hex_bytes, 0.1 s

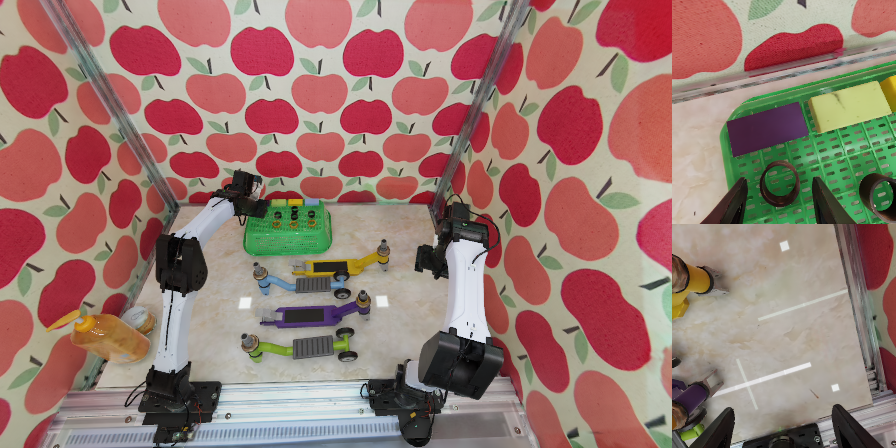R 282 657 404, 6 97 23, 96 0 -27, 65. L -275 766 733, 12 79 60, 98 0 -20, 45. Camera 879, 2 75 66, 100 -2 0

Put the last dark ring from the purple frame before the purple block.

80080080080080080042A8458007978008008007BF
